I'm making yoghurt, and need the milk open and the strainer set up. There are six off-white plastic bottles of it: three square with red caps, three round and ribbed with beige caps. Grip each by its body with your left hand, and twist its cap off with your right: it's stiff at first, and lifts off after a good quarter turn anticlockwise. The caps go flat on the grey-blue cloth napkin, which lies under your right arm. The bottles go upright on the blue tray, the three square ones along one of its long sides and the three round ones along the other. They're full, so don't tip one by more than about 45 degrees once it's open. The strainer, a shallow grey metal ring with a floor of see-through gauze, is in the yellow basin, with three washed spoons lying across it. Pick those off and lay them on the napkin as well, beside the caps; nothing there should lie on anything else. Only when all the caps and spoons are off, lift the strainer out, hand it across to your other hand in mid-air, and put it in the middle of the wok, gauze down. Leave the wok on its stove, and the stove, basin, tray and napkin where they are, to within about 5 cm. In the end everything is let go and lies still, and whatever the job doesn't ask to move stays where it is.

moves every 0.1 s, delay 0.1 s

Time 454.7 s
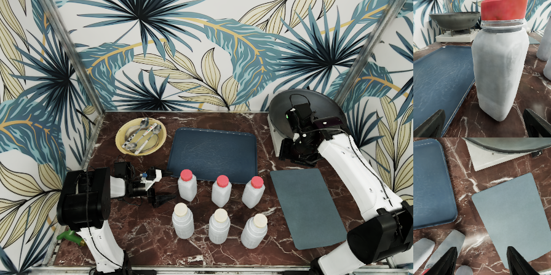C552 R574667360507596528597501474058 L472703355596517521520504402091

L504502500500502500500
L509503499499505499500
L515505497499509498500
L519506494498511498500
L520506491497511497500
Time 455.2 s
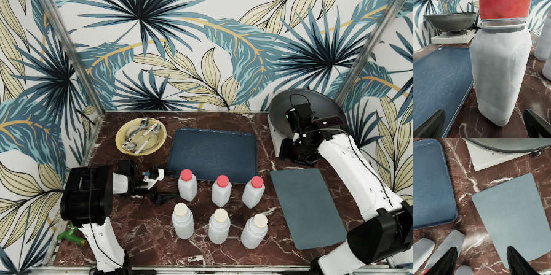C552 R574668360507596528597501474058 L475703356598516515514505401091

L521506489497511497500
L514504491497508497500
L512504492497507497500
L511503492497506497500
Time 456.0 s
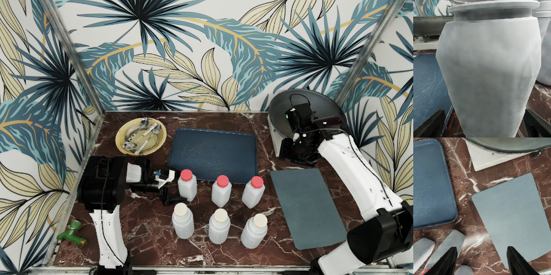C552 R574668360507596528597501474058 L485706353599512498498503400091

L508503495497504498500
L509503493496504498500
L508503495496504498500
L505502494496502499500
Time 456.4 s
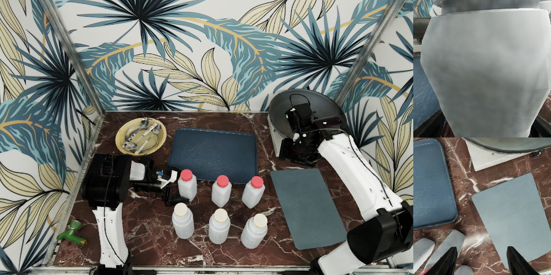C552 R574668360507596528597501474058 L487707353599511494493503400091

L502501495496501499500
L501500495497500500500
L500500495497500500500
L500500496497500500500
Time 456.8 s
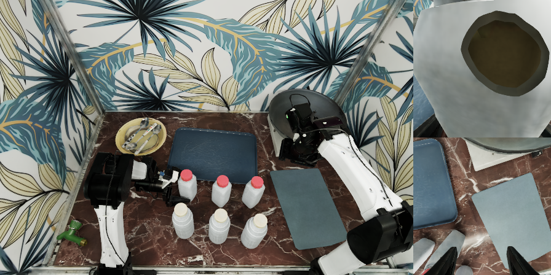C552 R574667361507596528597501474058 L488707353599510492492503400091

L500500495497500500500
L500500495496500500500
L500500495497500500500
L500499497
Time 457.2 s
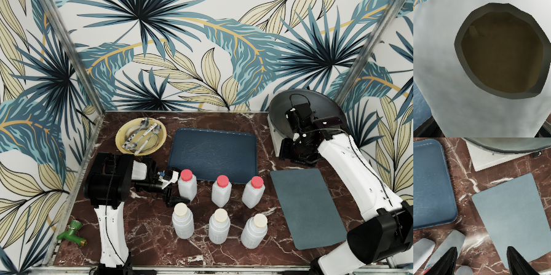C552 R574667361507596528597501474058 L488707352599510492492502400091

hold
hold
hold
hold
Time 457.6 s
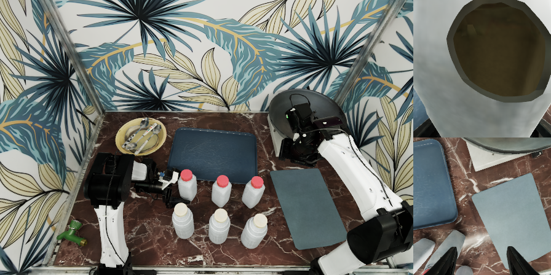C552 R574667361507596528597501474058 L488707351599510492492500400091

L500499501500500500460
L500499501500500500460
L500499501501500500460
L500499501501500500460
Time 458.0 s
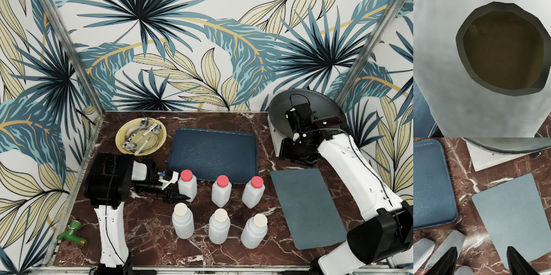C552 R574667361507596528597501474058 L488707351599510492492500400057

L500499501501500500460
L500499501501500500460
L500499501501500500460
hold
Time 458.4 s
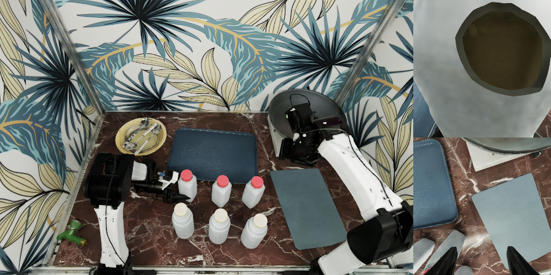C552 R574667361507596528597501474058 L488707351599510492492500400056

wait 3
R500500500500500500508 L500495501
R500500500500500500508 L500491502
R500500500500500500505 L500477503502500500490
L500465505503499499490
L505456510503499498490
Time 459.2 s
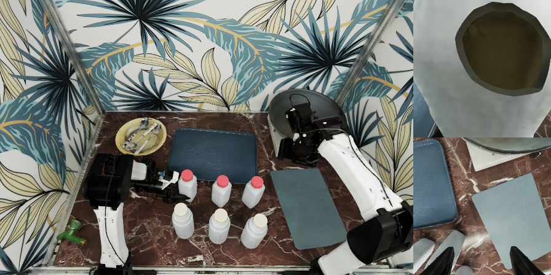C552 R574667361507596528597501474066 L488706351599512492492500400056

L511454515503500497490
L521466519501503496490
L528477524500505496490
L532484529501506495490
